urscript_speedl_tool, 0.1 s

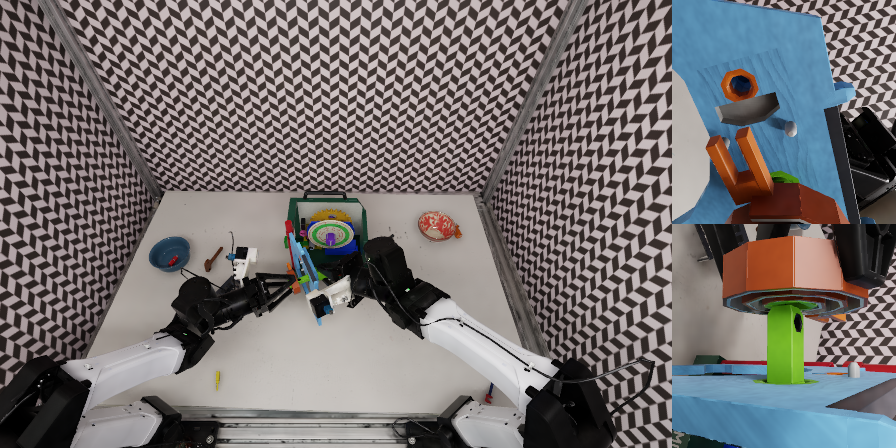R -25 644 395, -76 45 48, -21 -86 46, 20. L -98 643 367, 91 -1 41, 10 -97 -23, 48. Camera 870, 0 77 64, 100 0 0

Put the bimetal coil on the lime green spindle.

speedl(in_tool([0.000, 0.000, 0.000, 0.00, 0.00, 0.00]), a=5) # right
rq_move(255) # right
speedl(in_tool([0.001, 0.001, 0.004, 0.00, 0.00, 0.00]), a=5) # left
rq_move(239) # left
